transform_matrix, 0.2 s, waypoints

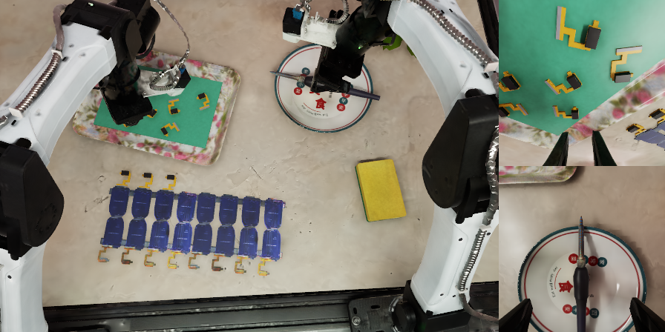R 452 -211 95, 10 32 -94, 93 -36 -2, 92. L 407 151 54, -7 16 -99, -94 -35 1, 26. Camera 92 -29 750, 27 -4 -96, -11 -99 2
right matrix: 0.344 0.934 0.100 0.452 0.877 -0.358 0.320 -0.211 0.335 -0.022 -0.942 0.095; gripper: 0.092
left matrix: 0.339 -0.938 -0.067 0.407 -0.925 -0.346 0.159 0.151 -0.172 0.008 -0.985 0.054; gripper: 0.026

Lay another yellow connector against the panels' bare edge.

right matrix: 0.347 0.933 0.099 0.452 0.878 -0.360 0.317 -0.211 0.331 -0.023 -0.943 0.095
left matrix: 0.367 -0.926 -0.092 0.408 -0.906 -0.378 0.192 0.159 -0.213 0.013 -0.977 0.029
